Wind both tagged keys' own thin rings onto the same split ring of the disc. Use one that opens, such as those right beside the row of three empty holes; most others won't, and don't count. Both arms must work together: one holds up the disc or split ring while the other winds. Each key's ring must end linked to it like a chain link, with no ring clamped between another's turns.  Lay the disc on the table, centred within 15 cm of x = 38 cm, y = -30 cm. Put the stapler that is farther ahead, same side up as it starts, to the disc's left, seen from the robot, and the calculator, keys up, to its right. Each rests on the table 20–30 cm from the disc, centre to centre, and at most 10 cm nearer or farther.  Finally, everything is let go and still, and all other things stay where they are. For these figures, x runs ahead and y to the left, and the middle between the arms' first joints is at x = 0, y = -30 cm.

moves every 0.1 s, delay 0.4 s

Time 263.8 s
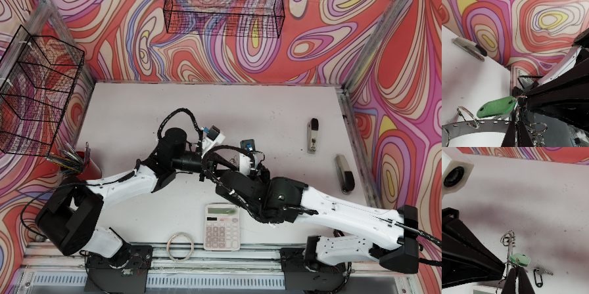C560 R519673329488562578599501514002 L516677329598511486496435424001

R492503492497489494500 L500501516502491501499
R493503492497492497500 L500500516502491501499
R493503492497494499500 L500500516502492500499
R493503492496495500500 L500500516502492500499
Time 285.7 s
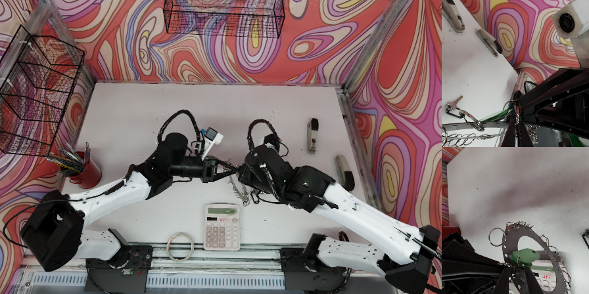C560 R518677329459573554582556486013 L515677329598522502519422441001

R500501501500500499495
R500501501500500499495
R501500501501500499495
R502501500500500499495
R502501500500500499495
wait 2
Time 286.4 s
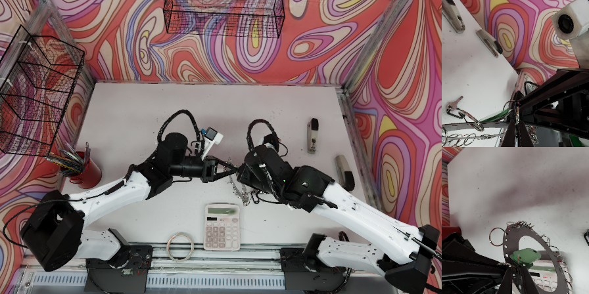C560 R518677329459573554582556486007 L515677329598522502519422441001

hold
R501501500500500499506
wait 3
R501499500499499494500 L500501500500502500499
R501498500499498488500 L500502501499504500499
R501497500498497484500 L500502501500505500499
R503496500498497482500 L500502500500507500499
R505495499499497481500 L502503499500508500499
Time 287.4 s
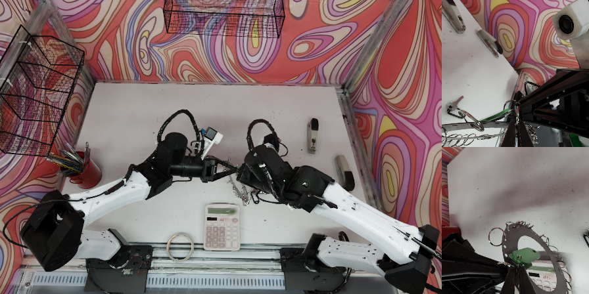C560 R518677329459574554582556486003 L515677329598522503519422441001

R505495499499496480500 L502503499499509500499
R505495498499496480500 L502505499499509501499
R505494498499496481500 L501506500498509501499
R505495497495496486500 L501507499505509501499
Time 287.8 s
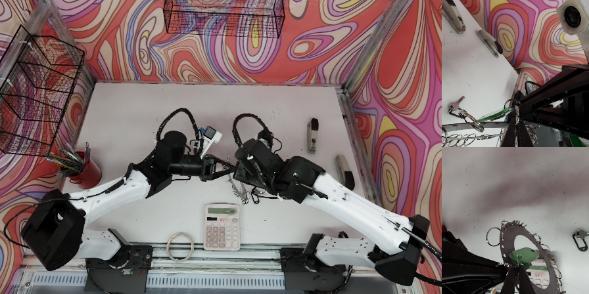C560 R517676330469580551589543487003 L514677330598521501518422440001

R505496497490497492500 L501508499511510501499
R504498496487498496500 L500508500517511501499
R503498495485499499500 L500508501520511500499
R502499494484499500500 L500508500521511500499
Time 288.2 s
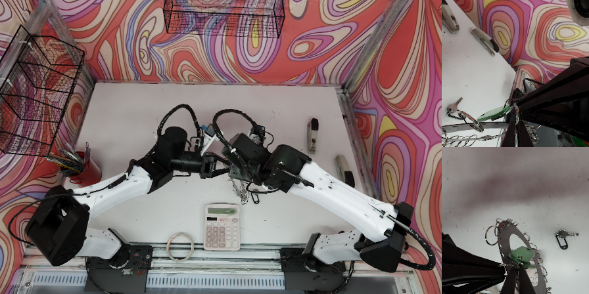C560 R517675331482586547596526488003 L515676331598520496513423438001

R502500493482498500500 L500507499522512500499
R501500493482498501500 L500505500522512499499
R501500493482499501500 L500505500522512499499
R501500492482499502500 L500505499522512498499
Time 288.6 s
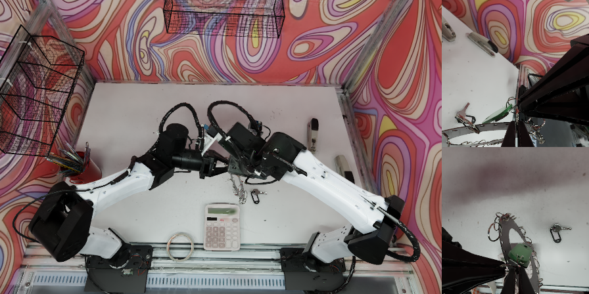C560 R518675332485591538597521487002 L515677331598520492507434425001

R501500491481499502500 L500505499522512498499
R501500491486498501500 L500505499515510499499
R500500491491498501500 L500504498508507500499
R499500491495498500500 L500504498502505500499
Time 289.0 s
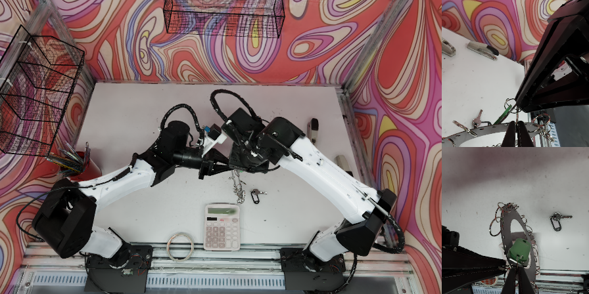C560 R518674332482596521596521483002 L515677332597521488498456410001

R499499493496499500500 L500503499500503500499
R499499494496499500500 L500503500
R499499494497499500500 L500503500
R500500495 L500503501
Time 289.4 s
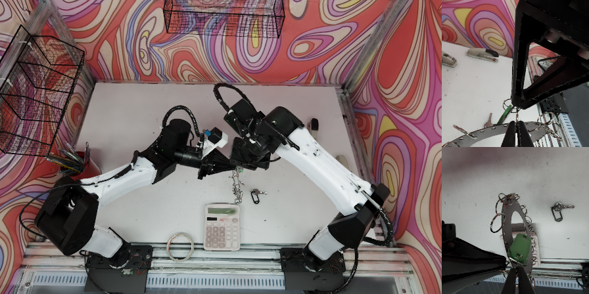C560 R518675332481597513596522482002 L515677332597521485492469405001

R500500497 L500503502
L499503502
L499503503
L499503503
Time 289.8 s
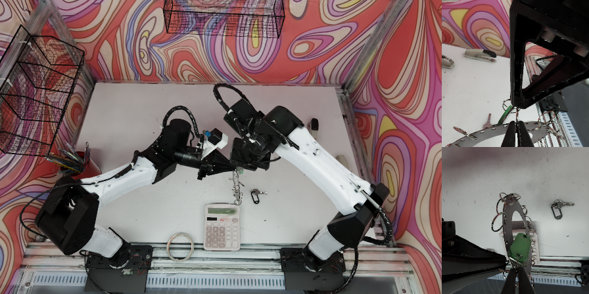C560 R518674331481598511596521482002 L515677331596520483489470405001

L499503503
L500502503
L500502503
L500502502
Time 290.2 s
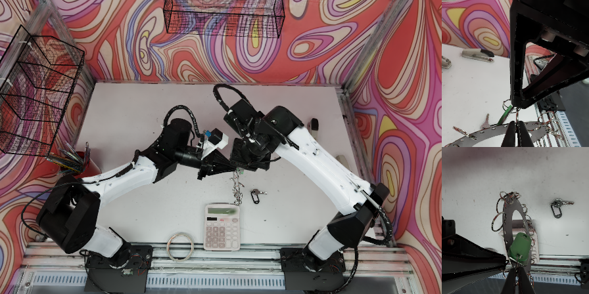C560 R518674331481598510596521482002 L515677331596520481488469406001

L500501502
hold
hold
hold
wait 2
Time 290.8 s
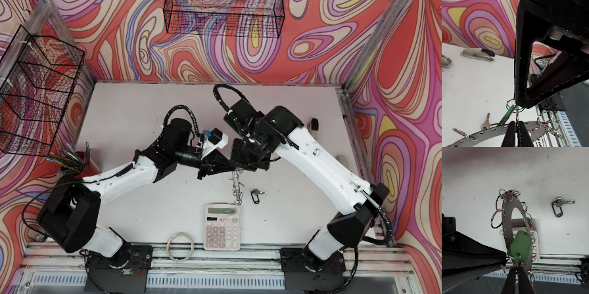C560 R518674330480598509596521482002 L515678331596520481488469406001

hold
hold
hold
hold
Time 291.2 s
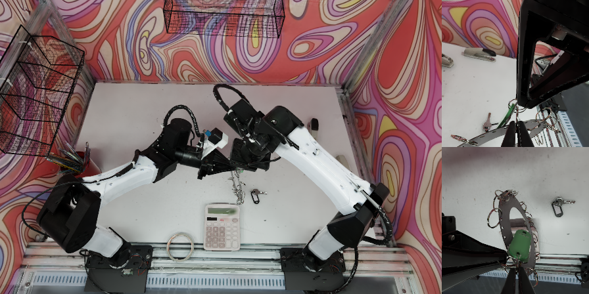C560 R518674330480598509596521482002 L515678332596521482489469406001

hold
hold
hold
hold
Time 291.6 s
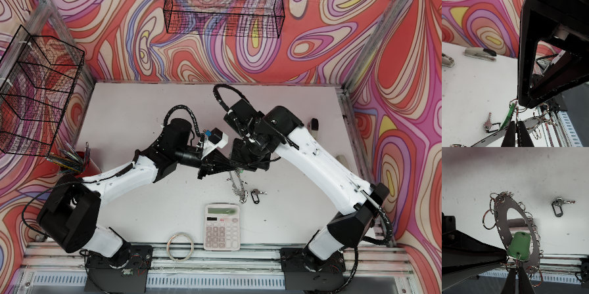C560 R518674330480598509596521482002 L515678332596521483490469406001

hold
hold
R500500500500501500514 L500500498
R500499500500501500507 L500500497
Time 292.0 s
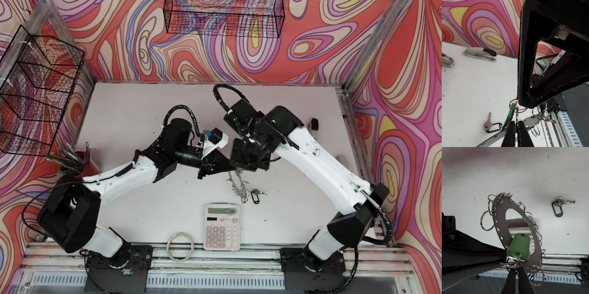C560 R518674330480598509596521482002 L515678332596521483490469406001

L500500497
R498499503 L500499497
R497499503508502500500 L500499497
R497499502515503499500 L500499497
R498500501521505498500 L500499497
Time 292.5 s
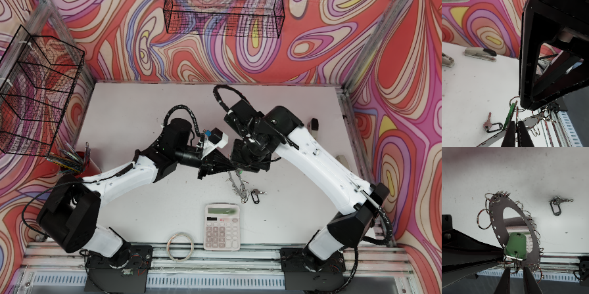C560 R518675330481598508596520482009 L515678332596521483490469406001

R500498501525506498500 L500499497
R500495506527508499500 L500500497
R500496509528509499500 L500500497
R499497511529509499500 L499500497
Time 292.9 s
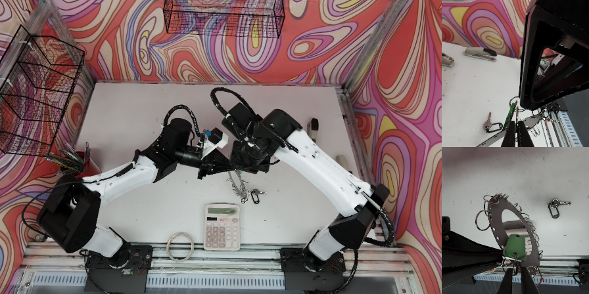C560 R518676329484598514597518483007 L515678332596521483490469406001

R500497511529509500500 L499500497
R500495511529509500500 L499500497
R500493511530510501500 L499500498
R500492511523508502500 L499502498
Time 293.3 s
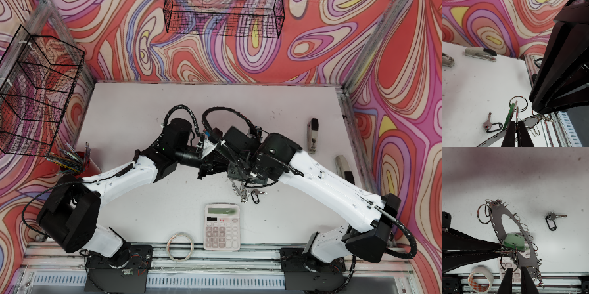C560 R518676327490593536597517485007 L515678332596521483490469406001

R501492511516507503500 L499503499
R502491511510506504500 L500503499
R502493507507504503500
R503495505505503502500
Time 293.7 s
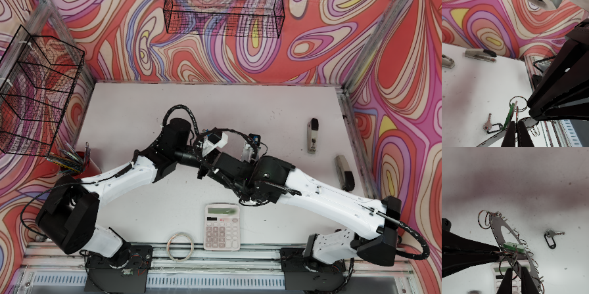C560 R517678327495582557598516485007 L515677332596521483490469405001

R502496504504502502500
R502497503503502502500
R501499502
hold
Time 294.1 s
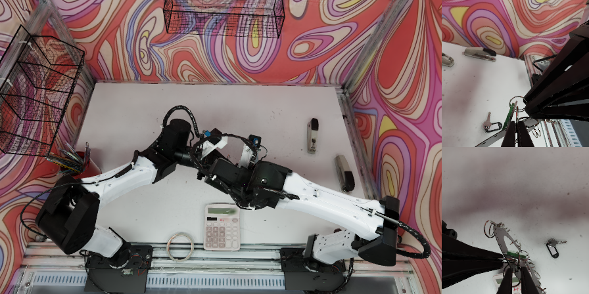C560 R517676329497577564597518483007 L515678331596521483490469406001

hold
hold
hold
hold
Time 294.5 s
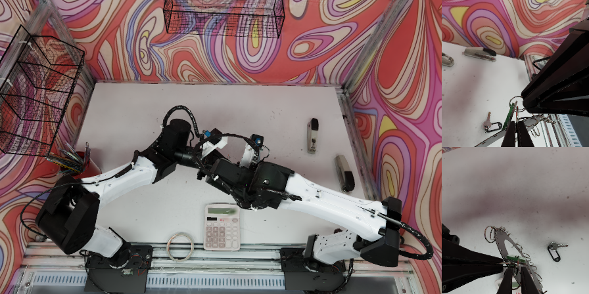C560 R518675329497575566596520482007 L515678331596521483490469406001

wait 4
R500501499499499499495
R500501499499499499495
hold
hold
hold
